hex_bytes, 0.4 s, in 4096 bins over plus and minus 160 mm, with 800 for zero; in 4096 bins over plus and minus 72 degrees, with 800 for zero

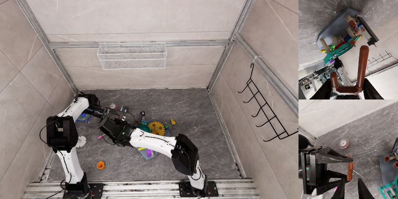R -177 690 418, -19 53 83, 91 42 -5, 22. L -209 739 456, 87 48 -11, 40 -55 74, 48. Camera 896, -1 77 64, 100 1 0

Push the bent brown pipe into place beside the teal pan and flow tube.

800800800800800800C047C97F77FB7E28057D2984
